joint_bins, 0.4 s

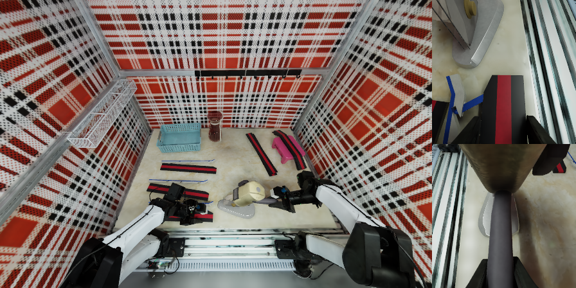R joints -8 72 38 -63 -51 -98, 174 -196 105, 4 78 -63, 100 -6 -2, 24. L joints -19 61 18 -29 43 66, 127 139 42, -2 -71 -70, -100 2 0, 49. Camera -43 58 798, 64 1 -77, 1 -100 0

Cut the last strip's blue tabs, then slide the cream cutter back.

169 105 121 179 125 193 0 128 129 127 129 128 128 117
